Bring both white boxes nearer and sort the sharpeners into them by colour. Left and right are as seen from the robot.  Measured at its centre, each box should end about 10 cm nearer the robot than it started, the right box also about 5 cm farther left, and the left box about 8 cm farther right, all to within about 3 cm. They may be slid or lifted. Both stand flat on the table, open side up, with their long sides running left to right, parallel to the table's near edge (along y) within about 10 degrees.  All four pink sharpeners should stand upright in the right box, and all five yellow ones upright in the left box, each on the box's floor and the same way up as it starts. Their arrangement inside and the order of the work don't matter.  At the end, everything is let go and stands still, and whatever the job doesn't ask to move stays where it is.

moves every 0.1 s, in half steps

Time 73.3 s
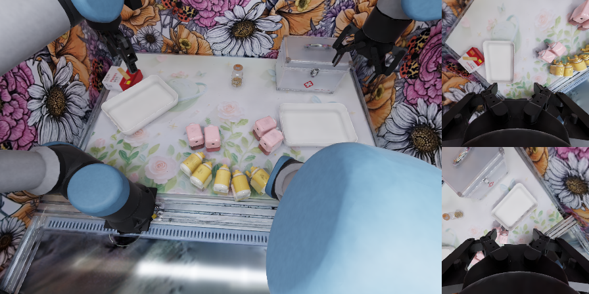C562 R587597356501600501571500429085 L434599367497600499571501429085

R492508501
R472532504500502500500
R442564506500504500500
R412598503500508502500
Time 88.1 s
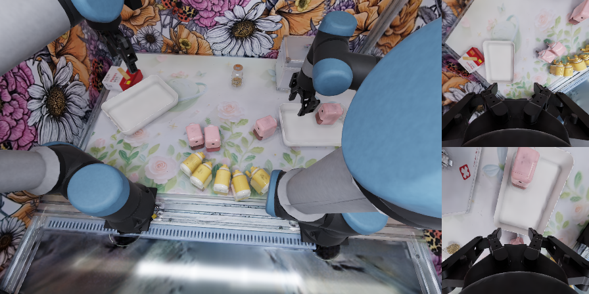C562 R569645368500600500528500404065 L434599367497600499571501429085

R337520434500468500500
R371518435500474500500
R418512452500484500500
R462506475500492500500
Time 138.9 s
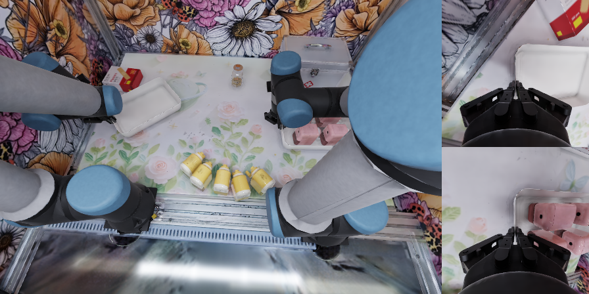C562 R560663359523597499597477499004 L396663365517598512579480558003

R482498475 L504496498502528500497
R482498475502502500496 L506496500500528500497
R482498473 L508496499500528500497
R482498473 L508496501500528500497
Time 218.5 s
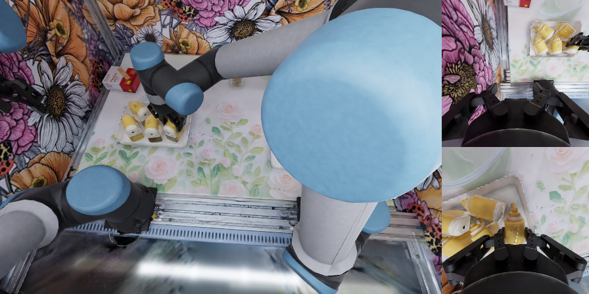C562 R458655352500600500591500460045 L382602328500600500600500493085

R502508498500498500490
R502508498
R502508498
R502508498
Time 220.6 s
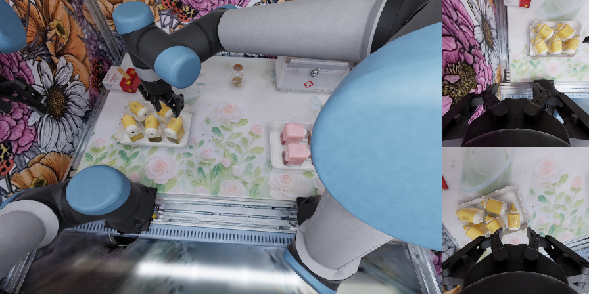C562 R459633352501600499592499460058 L382602328500600500600500493085

R498492502
R498494502
R498494502
R498494502
R500494500
R500496500
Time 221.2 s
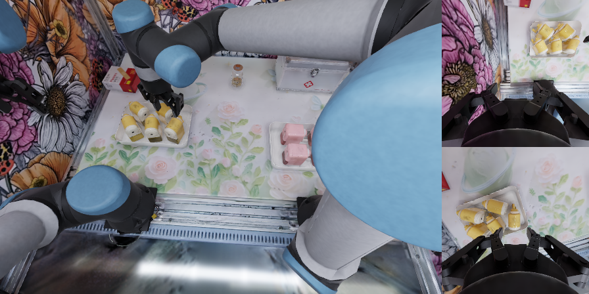C562 R458632352500600500592500460058 L382602328500600500600500493085

hold
hold
hold
hold
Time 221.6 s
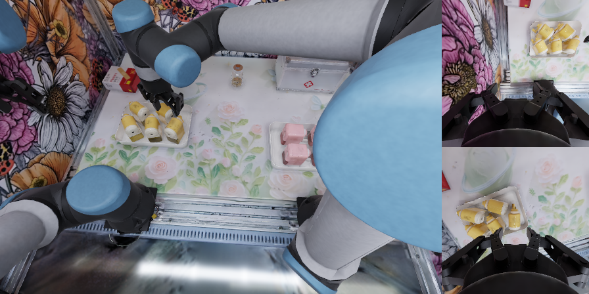C562 R458632352500600500592500460058 L382602328500600500600500493085

hold
hold
hold
hold
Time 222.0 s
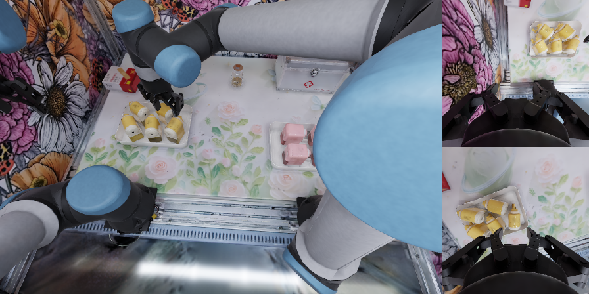C562 R458632352500600500592500460058 L382602328500600500600500493085

hold
hold
hold
hold
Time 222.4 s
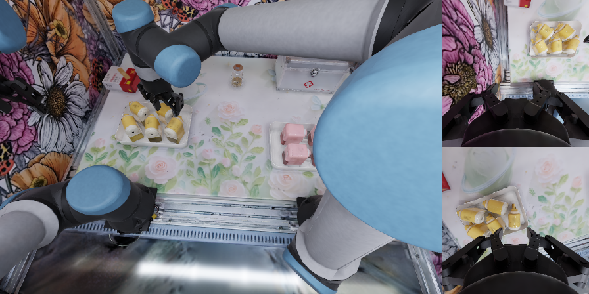C562 R458632352500600500592500460058 L382602328500600500600500493085

done
